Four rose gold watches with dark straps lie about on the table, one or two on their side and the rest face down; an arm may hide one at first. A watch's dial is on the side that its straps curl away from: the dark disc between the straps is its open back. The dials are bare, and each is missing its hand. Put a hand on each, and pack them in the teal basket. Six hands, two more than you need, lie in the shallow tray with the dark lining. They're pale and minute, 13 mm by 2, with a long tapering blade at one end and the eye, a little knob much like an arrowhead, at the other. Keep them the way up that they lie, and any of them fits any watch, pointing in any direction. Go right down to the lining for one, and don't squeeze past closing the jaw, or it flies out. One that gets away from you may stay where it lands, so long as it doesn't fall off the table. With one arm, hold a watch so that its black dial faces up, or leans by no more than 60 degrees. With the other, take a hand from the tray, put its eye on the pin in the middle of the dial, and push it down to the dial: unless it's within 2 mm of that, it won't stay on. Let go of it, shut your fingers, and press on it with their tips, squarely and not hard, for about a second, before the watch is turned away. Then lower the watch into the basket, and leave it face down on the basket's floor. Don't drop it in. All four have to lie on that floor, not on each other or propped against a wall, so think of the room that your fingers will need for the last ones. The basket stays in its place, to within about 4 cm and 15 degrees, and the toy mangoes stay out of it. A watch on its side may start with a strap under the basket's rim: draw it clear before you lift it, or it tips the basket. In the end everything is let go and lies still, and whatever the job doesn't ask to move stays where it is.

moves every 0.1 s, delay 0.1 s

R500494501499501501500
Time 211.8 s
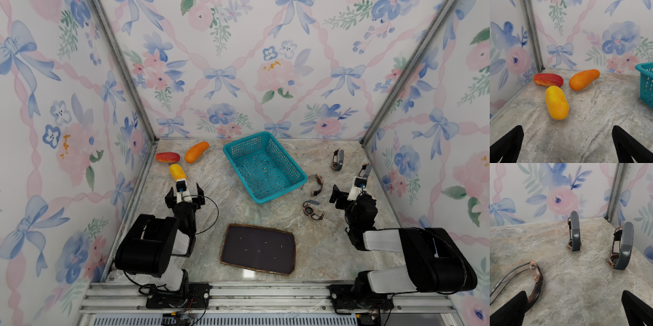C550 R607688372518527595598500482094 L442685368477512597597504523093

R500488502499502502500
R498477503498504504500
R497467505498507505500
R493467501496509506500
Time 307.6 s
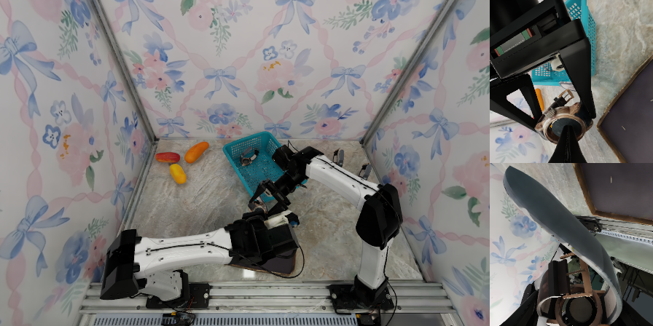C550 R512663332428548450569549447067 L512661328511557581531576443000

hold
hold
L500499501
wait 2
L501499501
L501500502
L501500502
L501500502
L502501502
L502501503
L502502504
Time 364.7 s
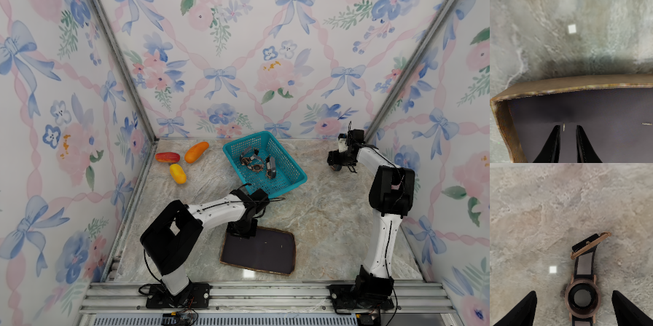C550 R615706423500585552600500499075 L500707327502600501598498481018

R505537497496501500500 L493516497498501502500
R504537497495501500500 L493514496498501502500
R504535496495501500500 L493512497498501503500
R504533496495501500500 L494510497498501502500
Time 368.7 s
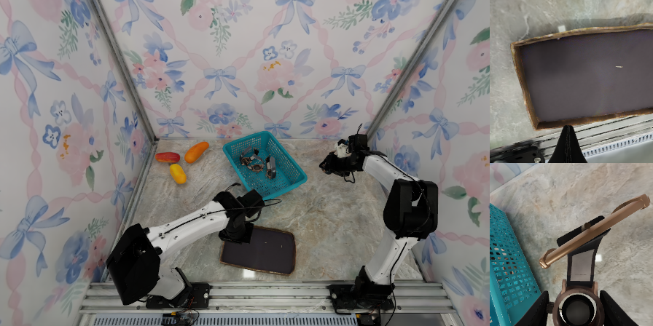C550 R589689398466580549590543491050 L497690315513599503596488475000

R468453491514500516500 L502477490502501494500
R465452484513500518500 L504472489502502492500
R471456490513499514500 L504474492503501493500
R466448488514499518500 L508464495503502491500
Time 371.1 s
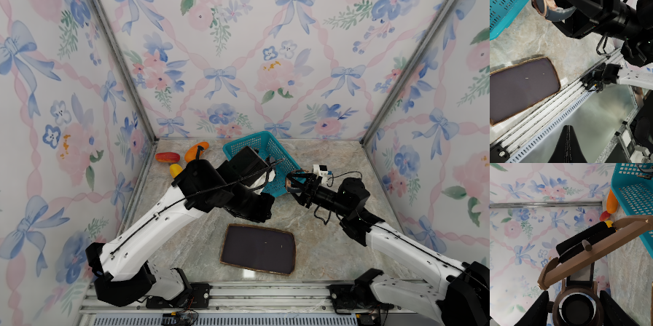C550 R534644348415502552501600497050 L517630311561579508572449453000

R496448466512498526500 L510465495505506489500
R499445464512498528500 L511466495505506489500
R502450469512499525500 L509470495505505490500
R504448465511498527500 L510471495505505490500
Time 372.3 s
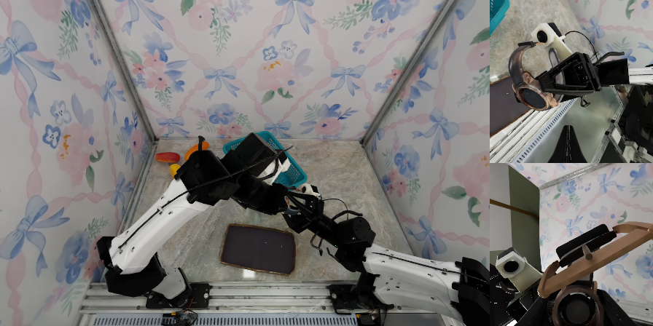C550 R527628323418460540455589497050 L526620312571570506562443446000

R523467479506500520500 L508482498504502492500
R521470482506500517500 L507482498504502492500
R521473483506500516500 L506484499504501493500
R520475483505500515500 L506485498504501493500
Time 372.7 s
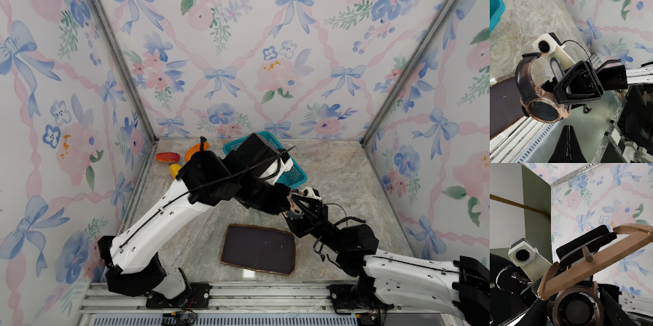C550 R528625319421453539447585497050 L527620312572569506560442445000

R520476482505499515500 L506486498503501494500
R520476482505499515500 L505488499503501494500
R520477485505500513500 L504487499503500494500
R519479488505500512500 L503487499503500494500
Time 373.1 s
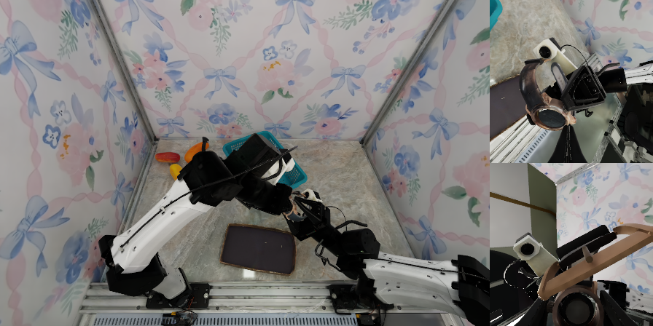C550 R529624317423448538443582496050 L528620311572569506560442444000

R518481490505501510500 L502486499503500494500
R517482491504500510500 L502486499503500494500
R516483491504500509500 L502486499503500494500
R516483491505500509500 L501487498503500495500
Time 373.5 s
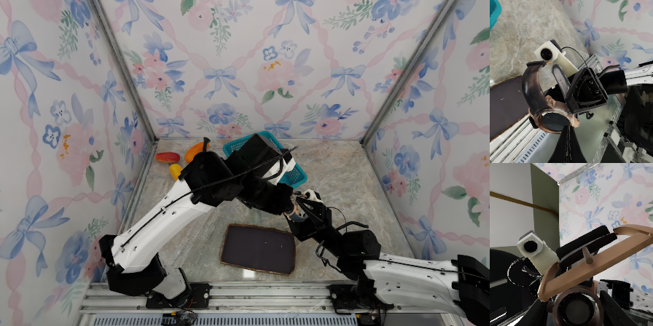C550 R530623316424447538441581496050 L529619312573568507559442444000

R514484491504500508500 L499489498503500496500
R510487493504500506500 L498491498502500497500
R506492496502500504500 L497494499
R502498499 L498497500
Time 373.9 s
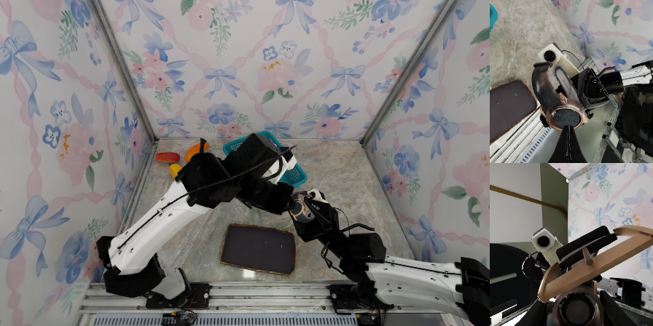C550 R534618314429440536435576500050 L529617311576565508556441443000

hold
R498503501
R497503501
R497503501
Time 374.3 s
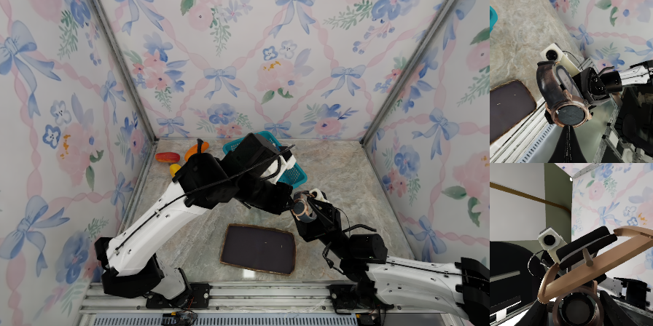C550 R534618314429439536435576500050 L529617311576564508556440443000

R497503501
R497503502
R498503501
R498502501
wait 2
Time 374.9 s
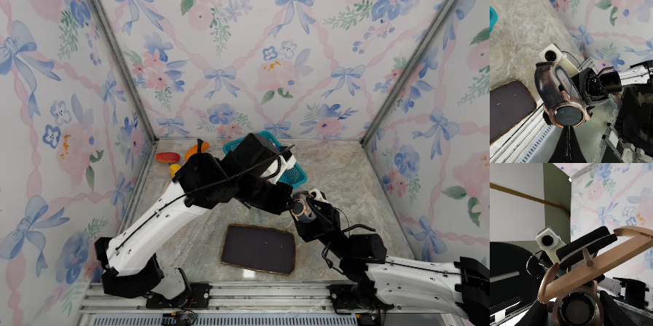C550 R534619314429440536435576500050 L529616311576564508556440443000

hold
L501500501
L501500502
L502502502
L502504501
L503505501
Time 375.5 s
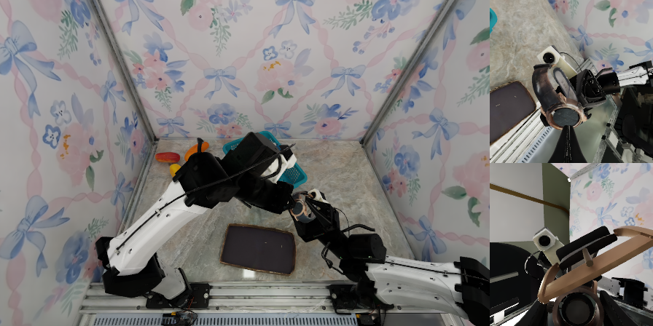C550 R533619314428440536436577499050 L529616311576564508556440442000

L504506501
L504507501
L505507502
L504507502
L504506502
L504506501
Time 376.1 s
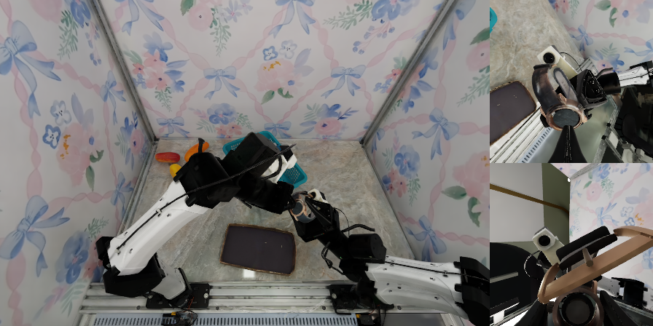C550 R533619314428440536436577499050 L529616311576564508556440443000

L504506501
L503505501
L502502501
hold
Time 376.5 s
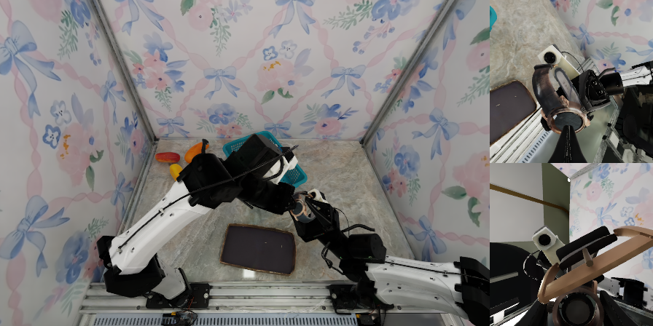C550 R533619314428440536436577499050 L530618312576565508556441443000

hold
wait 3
L500502500
L501503500
L502504500
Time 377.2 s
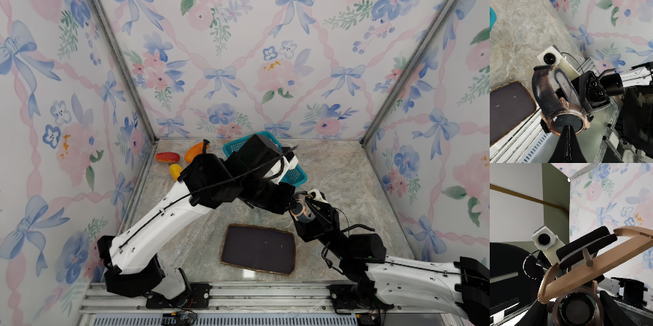C550 R533619314428440536436577499050 L531619312576565507557441443000

L503502500
L503501500
L503500500
L503501500
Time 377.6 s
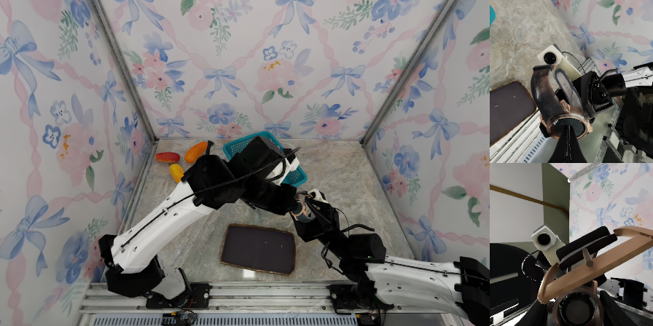C550 R533619314428440537436577499050 L532620312576565507557440443000

L502501500
L502500500
L501500500
L502501499
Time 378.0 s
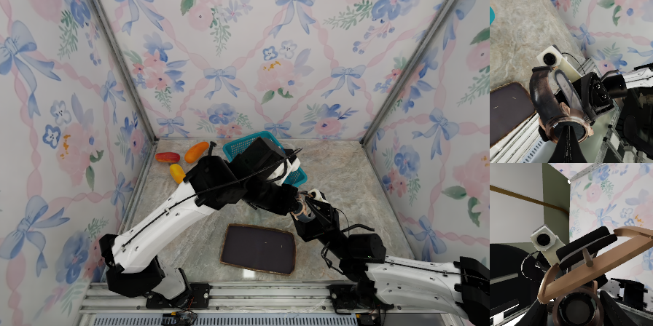C550 R534619315429440537436577499050 L532620312576565508557440443000

L502502499
L502502499
L502502499
L502502499
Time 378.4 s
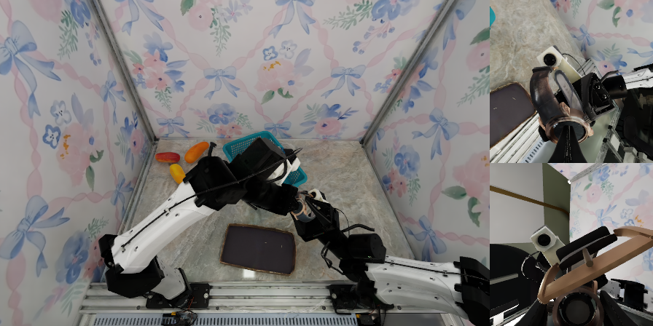C550 R534619315429440537436576499050 L532620312576565508557440443000

L502502499
L502502499
L502502499
L501502500
